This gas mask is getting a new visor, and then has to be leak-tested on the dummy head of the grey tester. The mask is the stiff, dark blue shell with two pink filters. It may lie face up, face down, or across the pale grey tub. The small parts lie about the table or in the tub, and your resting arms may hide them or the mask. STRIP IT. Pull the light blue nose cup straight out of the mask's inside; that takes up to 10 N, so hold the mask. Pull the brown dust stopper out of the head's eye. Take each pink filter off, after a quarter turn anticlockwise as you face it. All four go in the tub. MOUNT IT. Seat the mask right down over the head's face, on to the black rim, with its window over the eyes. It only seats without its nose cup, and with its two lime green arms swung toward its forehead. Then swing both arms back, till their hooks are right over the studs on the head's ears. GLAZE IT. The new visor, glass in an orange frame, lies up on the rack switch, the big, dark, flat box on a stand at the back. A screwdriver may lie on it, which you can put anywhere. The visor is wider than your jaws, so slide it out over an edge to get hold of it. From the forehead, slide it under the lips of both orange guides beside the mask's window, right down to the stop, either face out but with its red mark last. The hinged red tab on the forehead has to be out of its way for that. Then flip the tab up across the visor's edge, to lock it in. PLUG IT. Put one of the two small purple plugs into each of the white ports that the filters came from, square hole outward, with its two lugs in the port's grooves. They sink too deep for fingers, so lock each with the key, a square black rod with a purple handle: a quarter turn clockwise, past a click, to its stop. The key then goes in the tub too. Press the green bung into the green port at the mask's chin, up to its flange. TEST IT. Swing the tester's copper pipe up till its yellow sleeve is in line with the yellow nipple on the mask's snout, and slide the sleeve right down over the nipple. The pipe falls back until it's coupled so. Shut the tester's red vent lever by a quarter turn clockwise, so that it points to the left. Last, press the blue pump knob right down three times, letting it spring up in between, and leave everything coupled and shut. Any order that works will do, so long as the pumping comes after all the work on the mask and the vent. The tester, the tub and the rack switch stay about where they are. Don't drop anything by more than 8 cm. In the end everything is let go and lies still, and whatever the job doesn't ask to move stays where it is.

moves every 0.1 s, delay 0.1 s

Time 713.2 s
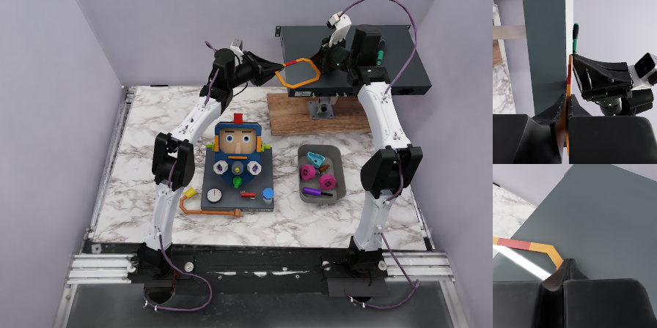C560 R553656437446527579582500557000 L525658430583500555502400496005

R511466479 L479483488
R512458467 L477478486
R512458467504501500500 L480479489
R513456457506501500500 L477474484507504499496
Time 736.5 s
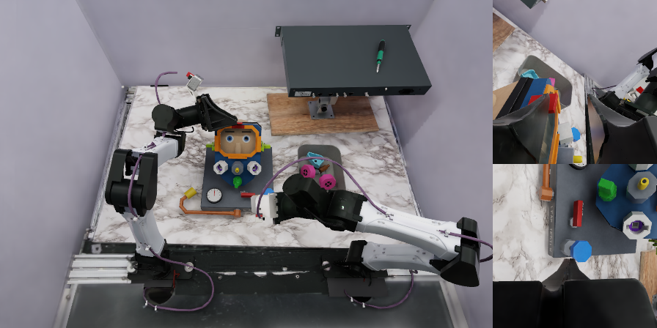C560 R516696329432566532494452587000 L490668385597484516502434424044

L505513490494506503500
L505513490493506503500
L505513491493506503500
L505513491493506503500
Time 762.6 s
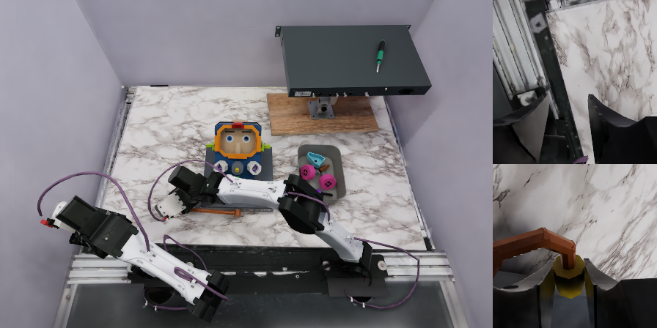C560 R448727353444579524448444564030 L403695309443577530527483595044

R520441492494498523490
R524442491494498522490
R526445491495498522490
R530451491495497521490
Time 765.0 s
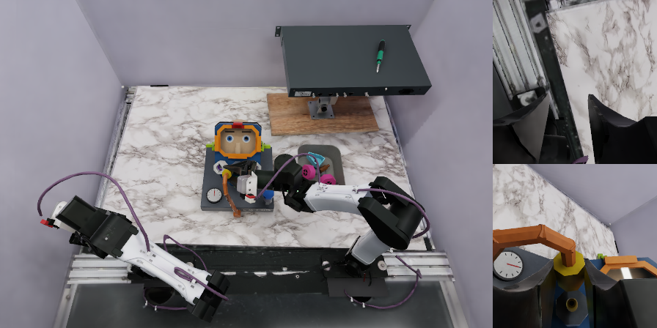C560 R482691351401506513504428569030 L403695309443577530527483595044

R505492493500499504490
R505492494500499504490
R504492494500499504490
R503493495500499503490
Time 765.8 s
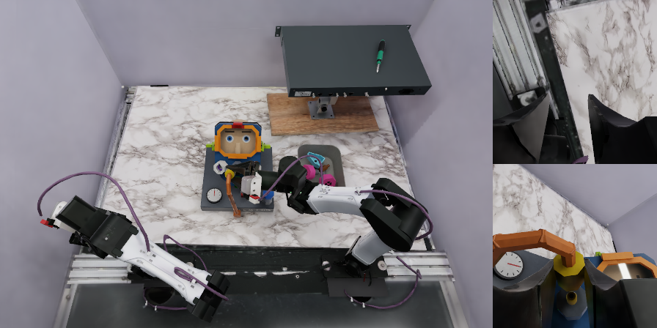C560 R484690351401503514507429570029 L403695309443577530527483595044

R499496499
R499497499
R499496499
R499496499
R499497499
R499497499
R499497499
R499497499
R501497499
R503497500
R506498500
R507498500
R508498499
R508499500
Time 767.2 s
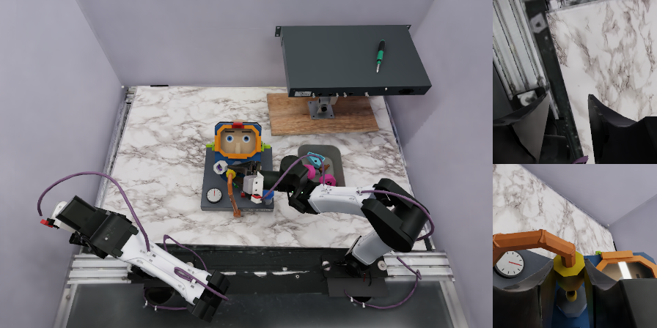C560 R486690351401503513506429570029 L403695309443577530527483595044

R508500501
R508500501
R506500500
R504500500
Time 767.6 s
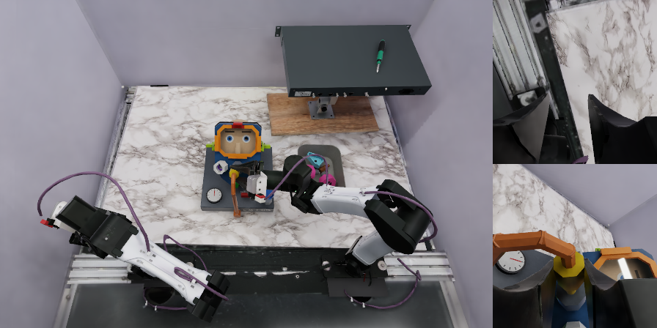C560 R488690351401503512506429570029 L403695309443577530527483595044

R502500501
R502500502
R502500502
R502500501
hold
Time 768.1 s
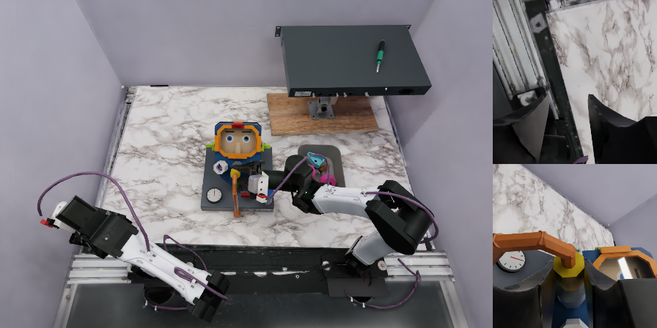C560 R488690351401503512506429570029 L403695309443577530527483595044

hold
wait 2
R501501502
R502502503
R503502504
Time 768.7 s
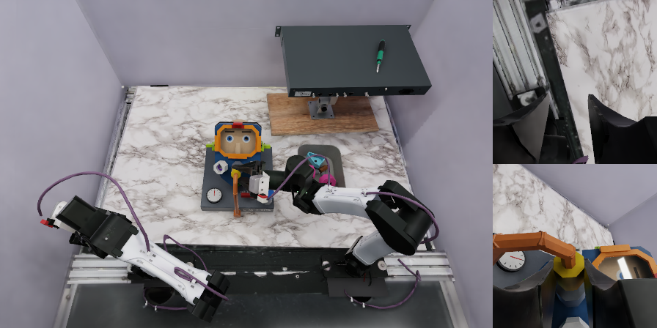C560 R489690350401503512507429570029 L403695309443577530527483595044

R503503504
R503504505
R502506505
R501507506
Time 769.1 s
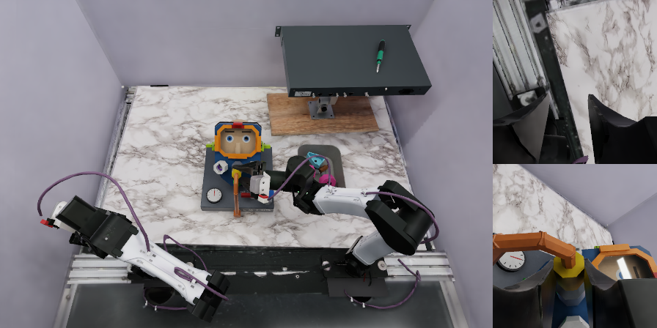C560 R489690350401502512507429570029 L403695309443577530527483595044

R501508507
R500508507
R500508507
R500508507
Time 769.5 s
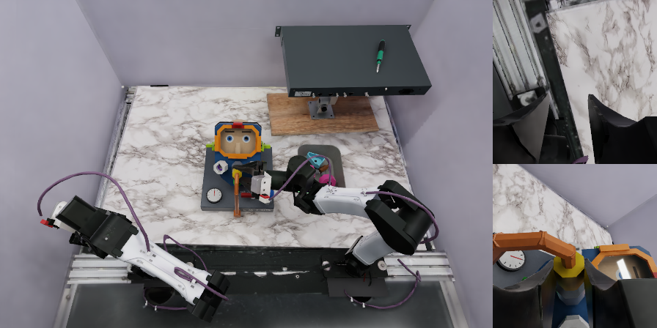C560 R490690350401501511507429570029 L403695309443577530527483595044

R500508507
R499508507
R499508507
R499507507
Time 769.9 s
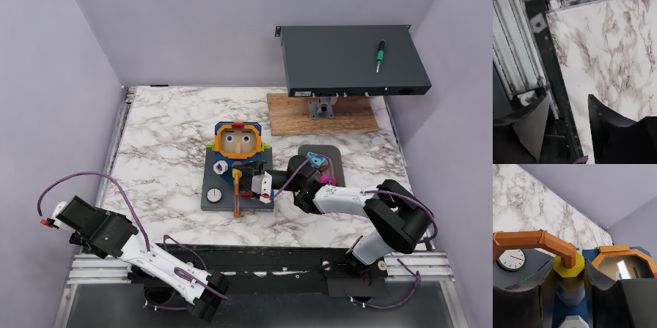C560 R490690351401501510506429570029 L403695309443577530527483595044

R499506505
R500505504
R500504503
R500504503
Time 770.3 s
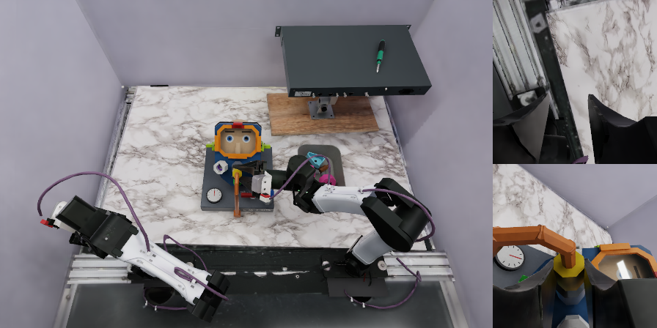C560 R490691351401501510507429570029 L403695309443577530527483595044

R500504503
R500504503
R500503503
R500503502
R501503503
R501502503
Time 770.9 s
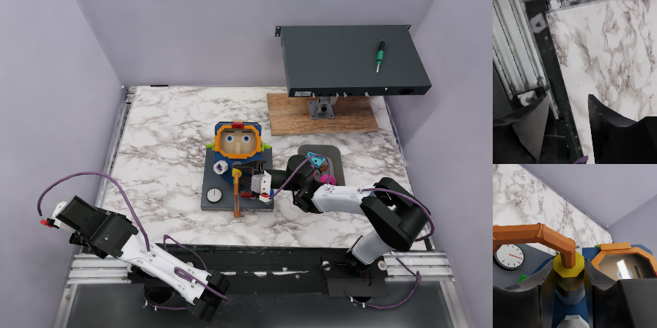C560 R489691352401501510507429570029 L403695309443577530527483595044

R501502502
R501502501
R501502501
R501502501
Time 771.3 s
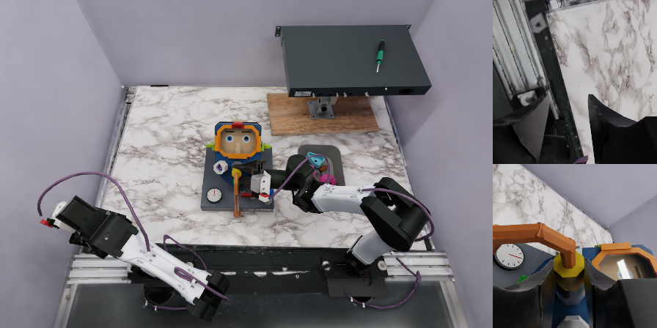C560 R489691352401502511506429570029 L403695309443577530527483595044

R501502501
R501502501
hold
hold
R501503502
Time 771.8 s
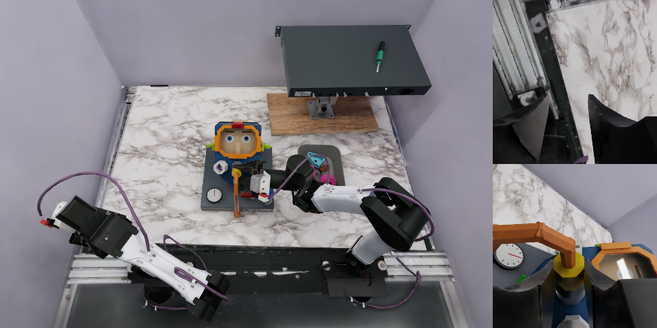C560 R489691352401502511507429570029 L403695309443577530527483595044

R501505504
R501506504
R501508506
R502508507
R502508506
R501505503
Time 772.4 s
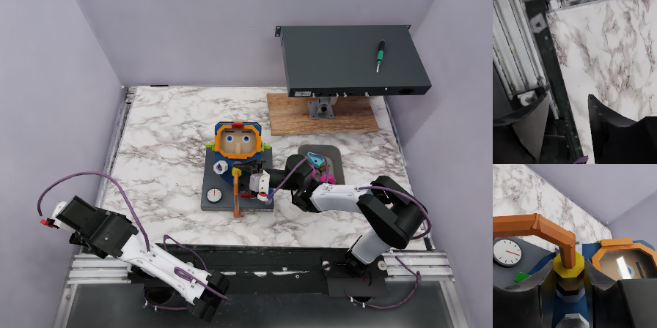C560 R489693354401502512507429570029 L403695309443577530527483595044

R501503501
R501503501
R501503501
R501503501
R501503501
R501503501
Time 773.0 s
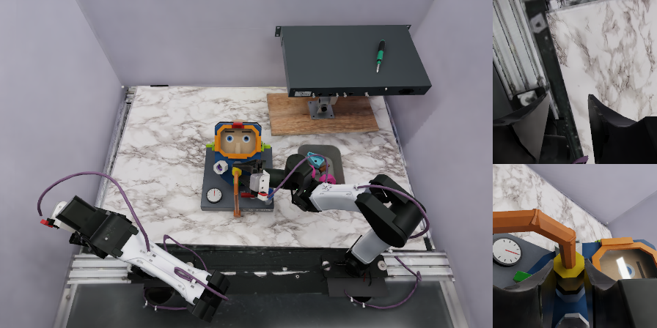C560 R489693354401502512507428570029 L403695309443577530527483595044

R501503501
R501503501
R501503501
R501503501
R501503501
R501503501
R501503501499500500514
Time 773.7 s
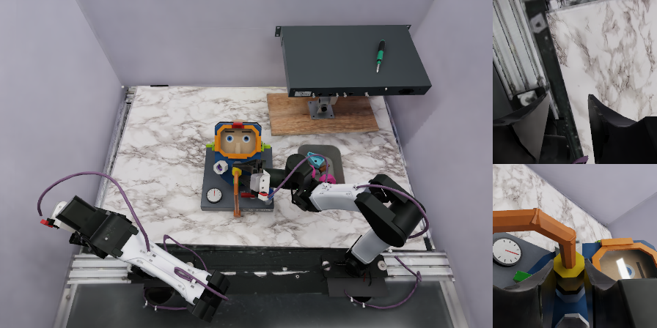C560 R489693354401502511507428569029 L403695309443577530527483595044

R501503501499500500511
R502503501499500500509
R501495497
R507491492498498502500
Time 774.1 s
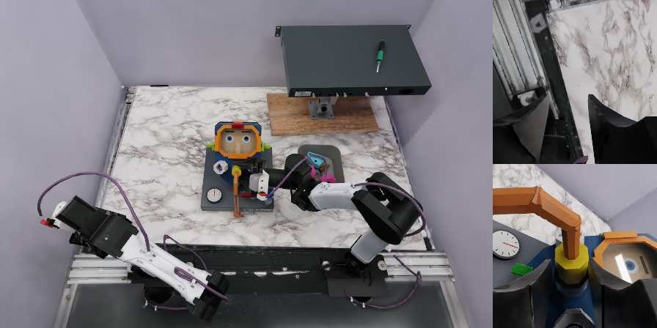C560 R490696356401504514506427569040 L403695309443577530527483595044

R513490490499498502500
R520489488499498502500
R522487486499497503500
R521486485500496503500
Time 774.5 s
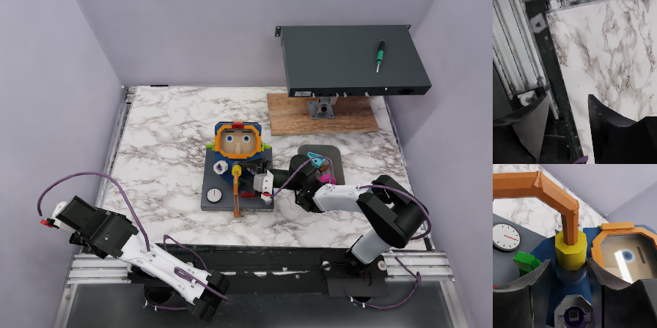C560 R494696355401505516508428569040 L403695309443577530527483595044

R520487484500496503500
R525491478495493496500
R531495471491491490500
R524496473491491490500
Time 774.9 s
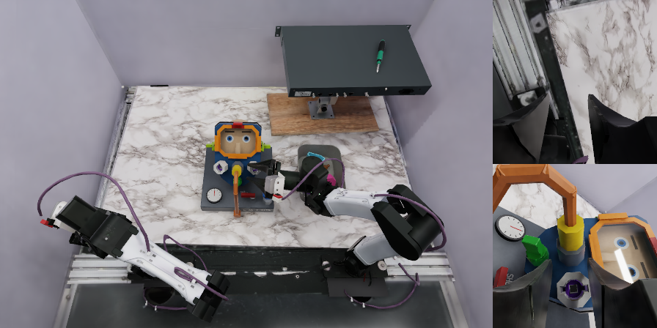C560 R502694353401506516507429570040 L403695309443577530527483595044

R524504471489489487500
R522515470485487483500
R524518473482487479500
R524508472484486479500
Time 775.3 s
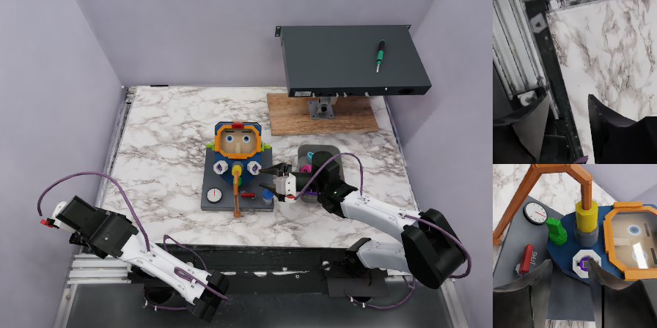C560 R511695348402520510494436576040 L403695309443577530527483595044

R521505472484485480500
R520509471482485479500
R518513472480485479500
R515514474479486479500
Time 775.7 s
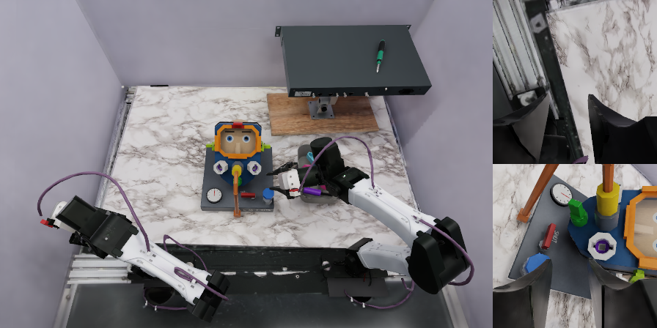C560 R517696345408540499476448582040 L403695309443577530527483595044

R511510477481487482500
R508505480484489486500
R506501484488491489500
R504500487490493490500
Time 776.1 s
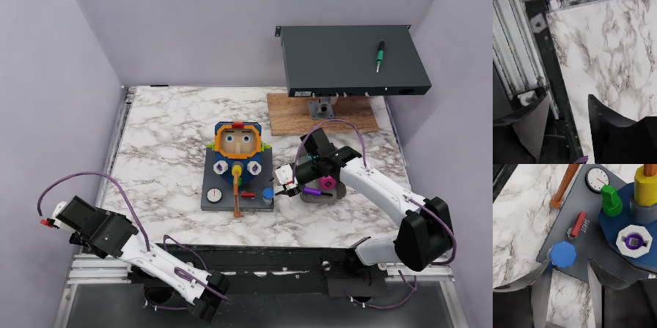C560 R520701343418555482460468586040 L403695309443577530527483595044

R501498490491493490500
R498497493491494491500
R497497495491494491500
R496497494490493491500
